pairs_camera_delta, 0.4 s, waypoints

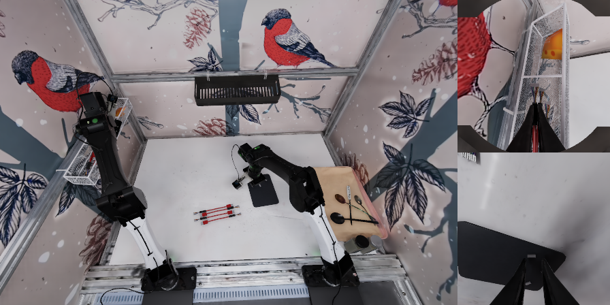R 120 156 987, 0 63 78, -53 -66 54, 25. L -498 -106 779, -53 -8 84, 81 25 53, 7. Camera 891, -1 -64 -77

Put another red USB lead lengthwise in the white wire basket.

R: position x=+0 y=+0 z=+0 rotation rx=+0.0 ry=-0.1 rz=-0.1 grip=+1 | L: position x=+2 y=+2 z=-16 rotation rx=+0.5 ry=-0.1 rz=-0.7 grip=-7
